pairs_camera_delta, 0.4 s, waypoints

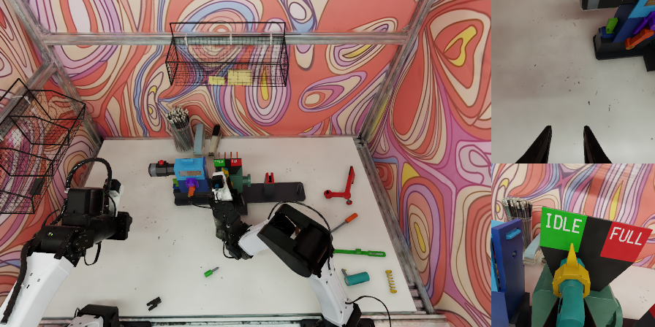R -62 58 915, -4 -76 65, 98 -15 -12, 13. L -342 158 781, 4 4 100, 100 6 -4, 31. Camera 880, 0 -64 -77

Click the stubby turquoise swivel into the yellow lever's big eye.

R: position x=+0 y=+0 z=-1 rotation rx=+0.2 ry=-0.1 rz=+0.0 grip=+15 | L: position x=+0 y=+0 z=+0 grip=-1
